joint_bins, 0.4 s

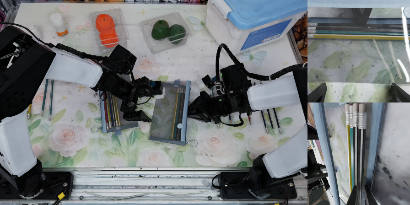R joints 14 92 26 0 -46 33, 223 -127 17, 11 76 -64, -9 -64 -76, 11. L joints -36 112 54 -8 39 54, 245 -8 14, -11 -68 -72, -99 16 0, 90. Camera -119 -8 704, 48 -2 -88, 0 -100 2

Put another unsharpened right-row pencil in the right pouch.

100 101 149 32 145 70 28 128 128 128 128 128 128 245
